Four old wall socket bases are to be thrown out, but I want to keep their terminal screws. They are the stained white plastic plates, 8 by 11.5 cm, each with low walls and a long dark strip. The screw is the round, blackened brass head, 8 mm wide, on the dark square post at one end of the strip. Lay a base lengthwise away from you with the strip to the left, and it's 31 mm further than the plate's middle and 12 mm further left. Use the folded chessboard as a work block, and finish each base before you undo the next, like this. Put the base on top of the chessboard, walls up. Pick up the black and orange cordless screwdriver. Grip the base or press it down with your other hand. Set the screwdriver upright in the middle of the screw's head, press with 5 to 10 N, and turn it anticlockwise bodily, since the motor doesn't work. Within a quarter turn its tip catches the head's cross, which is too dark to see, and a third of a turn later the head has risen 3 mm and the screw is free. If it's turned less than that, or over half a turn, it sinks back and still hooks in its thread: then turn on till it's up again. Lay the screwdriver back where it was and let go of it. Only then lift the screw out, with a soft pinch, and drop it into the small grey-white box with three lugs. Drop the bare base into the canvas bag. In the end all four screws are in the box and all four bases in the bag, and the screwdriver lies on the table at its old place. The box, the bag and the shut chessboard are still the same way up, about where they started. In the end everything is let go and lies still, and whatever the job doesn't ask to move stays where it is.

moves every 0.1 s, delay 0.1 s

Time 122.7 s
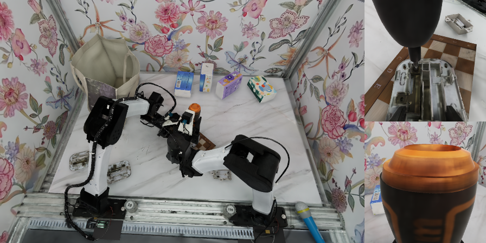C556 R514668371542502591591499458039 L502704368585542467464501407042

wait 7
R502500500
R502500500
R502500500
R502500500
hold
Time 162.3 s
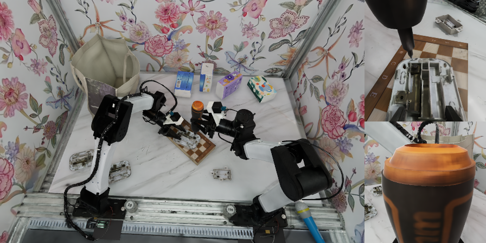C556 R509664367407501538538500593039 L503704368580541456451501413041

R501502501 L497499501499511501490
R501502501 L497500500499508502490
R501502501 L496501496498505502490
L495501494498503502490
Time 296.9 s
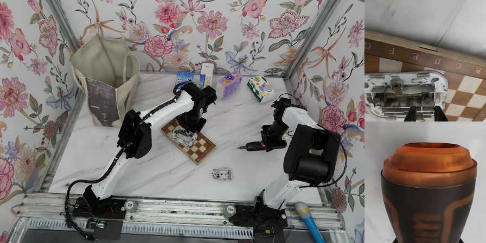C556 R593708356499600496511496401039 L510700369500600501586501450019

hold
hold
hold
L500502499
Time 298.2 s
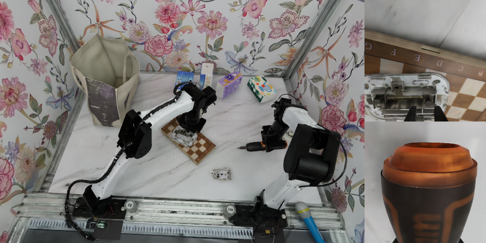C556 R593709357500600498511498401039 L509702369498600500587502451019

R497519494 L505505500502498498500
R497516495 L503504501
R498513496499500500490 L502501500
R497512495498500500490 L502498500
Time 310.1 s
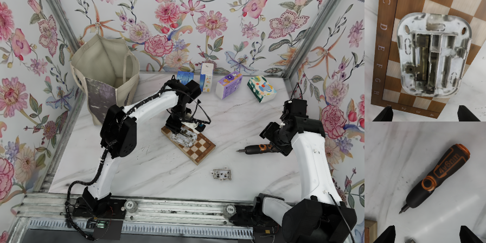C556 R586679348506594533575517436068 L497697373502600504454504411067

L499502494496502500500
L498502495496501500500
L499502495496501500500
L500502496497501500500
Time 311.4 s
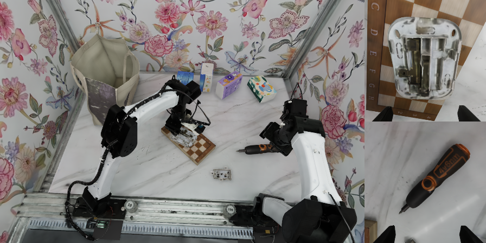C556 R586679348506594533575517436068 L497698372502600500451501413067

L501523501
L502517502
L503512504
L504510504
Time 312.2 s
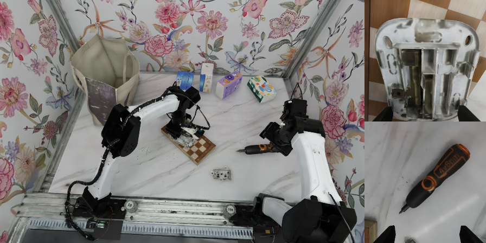C556 R586679348506594533575517436068 L497706372502600500451501413067

L501513500
L500512500
L499513499
L499513499
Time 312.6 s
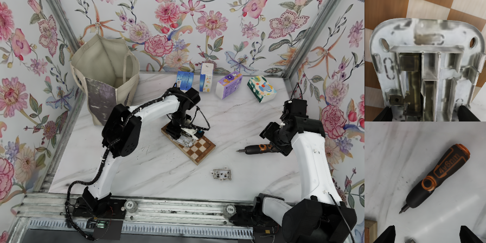C556 R586679348506594533575517436068 L497707372502600500451501413067

L499514499499500501500
L499513499499500501460
L499513499499500501460
L499512500500500501460
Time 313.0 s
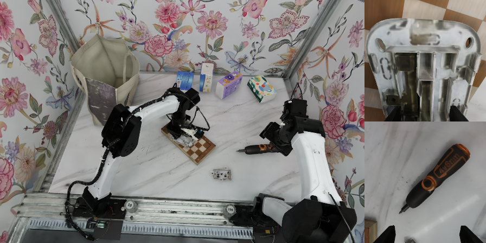C556 R586679348506594533575517436068 L497707371502600500451501413046

L499512500500500501460
L496511497499500502460
L495510495498500503460
L493503493497500504490
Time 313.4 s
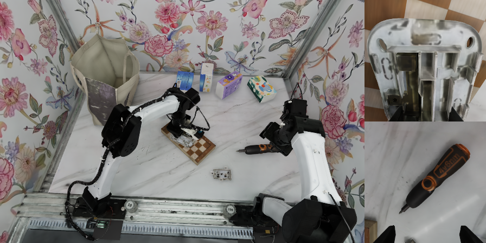C556 R586679348506594533575517436068 L497707372502600500451501413042

L492495492496500504490
L493483494497500503490
L495470496498500503490
L499465500501500500490
L502465503
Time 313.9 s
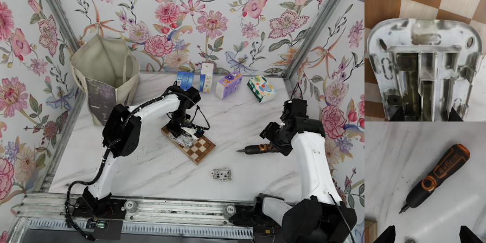C556 R586679348506594533575517436068 L497702372501600499451500413042

L498477499
L497484498
L496492496
L497493497
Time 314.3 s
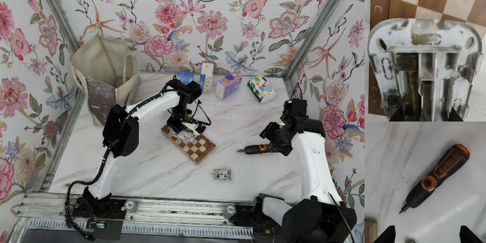C556 R586679348506594533575517436068 L497698372502600499451500413042

L498493499
L498493500
L499493500
L499495500
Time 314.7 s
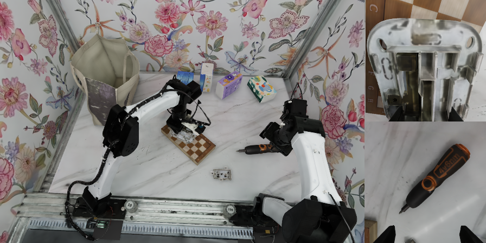C556 R586679348506594533575517436068 L497697371501600499451499413042

L499496500
L499497501
L500497501
L500497501
L500497501
L500497501
L500497501
L500497501
L500497500
L501497500
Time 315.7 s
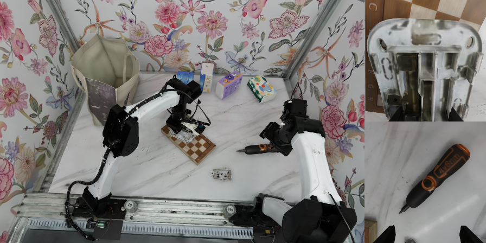C556 R586679348506594533575517436068 L497697371500600499451499413042

L501498500
L500498500
L500498500
L500498500
L500498500
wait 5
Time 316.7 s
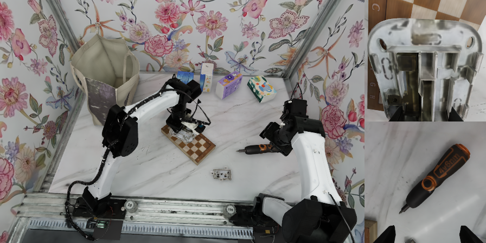C556 R586679348506594533575517436068 L497696371501600499451500413042

hold
L490489506508491503490
L480477512515482507490
L471452518524473506490
L468433522531467504490
L463423522533462499490
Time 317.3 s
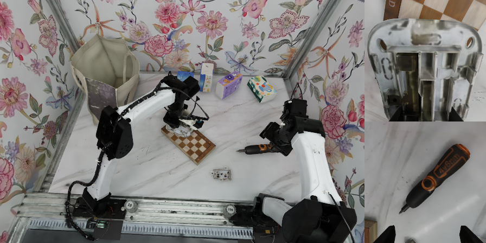C556 R586679348506594533575517436068 L491684376497598518467516407042

L460421522534458495490
L457423525532455488490
L455425529532453483490
L448429535530451476490
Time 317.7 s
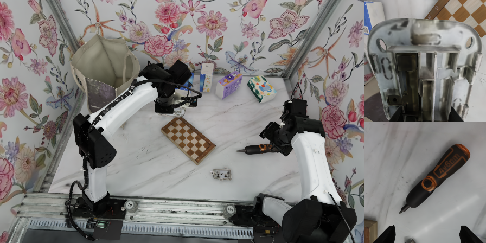C556 R586679348506594533575517436068 L481661381495590543500543410042

L445431538528450472490
L444435541527452465490
L445437544527454461490
L442443546526458457490
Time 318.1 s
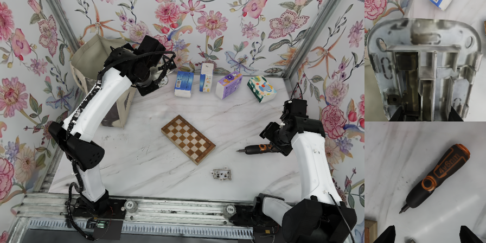C556 R586679348506594533575517436068 L463640391492578562552556436042

L443443550528463454490
L442447552529469453490
L441449553530474454490
L435466550526477460490
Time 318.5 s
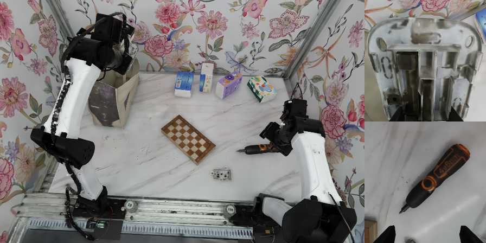C556 R586679348506594533575517436068 L437625406493566575593531481042

L429482547521480466490
L448514545509486476490
L469543545498492483490
L492554544492498489490
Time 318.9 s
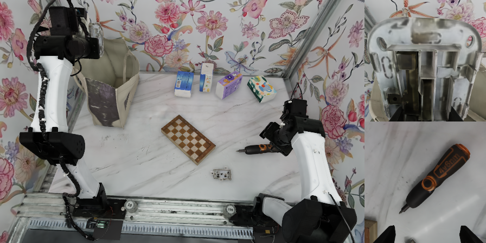C556 R586679348506594533575517436068 L414623415490559580600507506042

L502555540490501492490
L501534528495500495490
L501511518501500497490
L500497513505500498527
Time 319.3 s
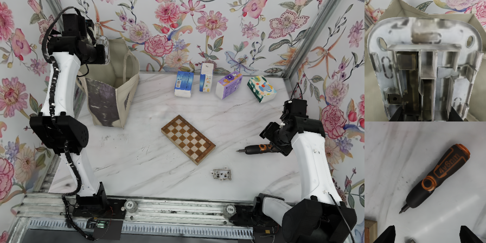C556 R586679348506594533575517436068 L415638422495570571600503504042

L500495512505499498527
L500495512505499499525
L499495512505499499500
L499496511504499499500
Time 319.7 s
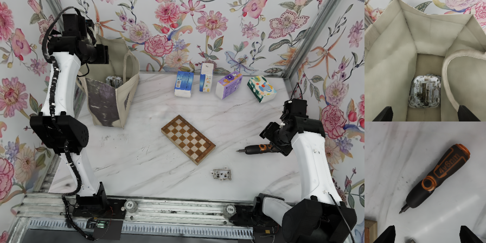C556 R586679348506594533575517436068 L415638422495569572600502505068

L499498509503500499500
L500502507
L500507505
L499508503
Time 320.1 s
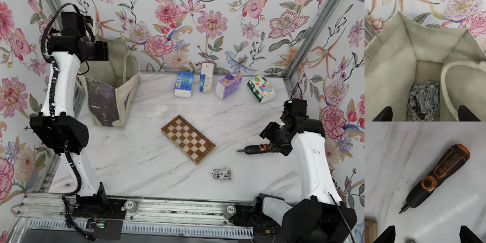C556 R586679348506594533575517436068 L416635424496566575600501505068

L499507501
L499503500
hold
hold
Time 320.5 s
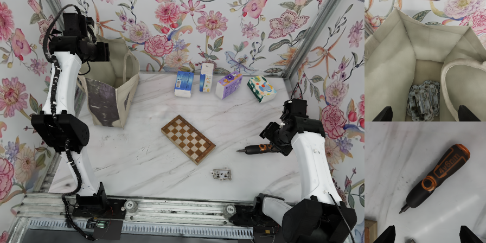C556 R586679348506594533575517436068 L416637425496567575600501504068

hold
L499501498
L499501498
L499501498
L500501498
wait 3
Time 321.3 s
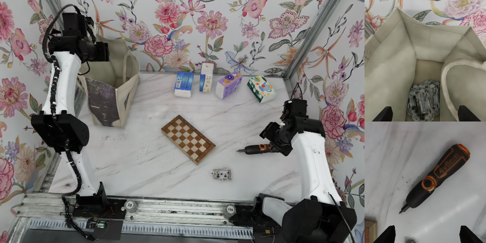C556 R586679348506594533575517436068 L415637425496567574600501505068

hold
L500498488500499500500
L499495476
L498493449500497500500
L497481429502496500500
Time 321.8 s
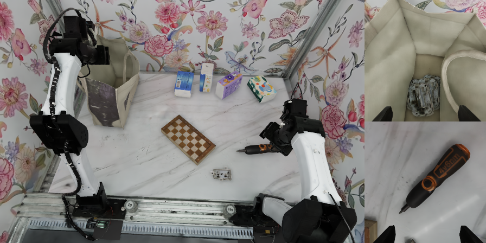C556 R586679348506594533575517436068 L415642419496571570600501505068

L496473415504496501500
L495470414505495501500
L494478417503495501500
L493487422501495500500
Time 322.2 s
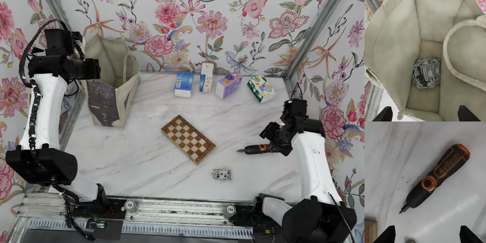C556 R586679348506594533575517436068 L413632391493567574600501509068

L494494441499495500500
L496498456499496500500
L499502477
L499508489
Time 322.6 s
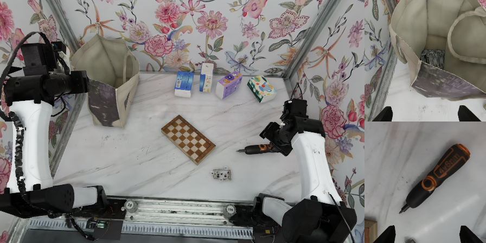C556 R586679348506594533575517436068 L411627376490565575599500513068

L499508495
L499506497
L499505497
L499504497
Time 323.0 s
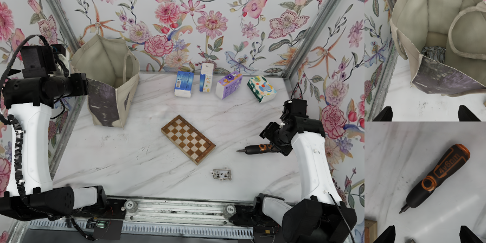C556 R586679348506594533575517436068 L411628375490566574599500514068

L499503498
L499501498
L499499498
L500499499
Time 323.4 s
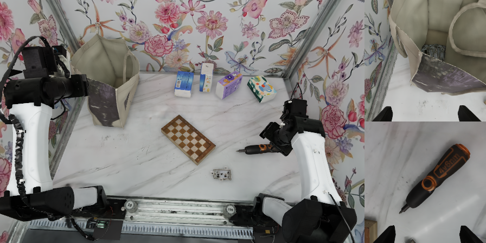C556 R586679348506594533575517436068 L411630375490567573599500514068

hold
hold
hold
hold
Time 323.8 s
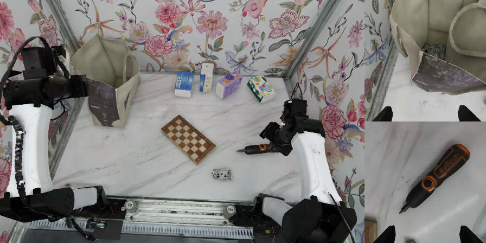C556 R586679348506594533575517436068 L410629374489567573599500514068

hold
hold
hold
hold
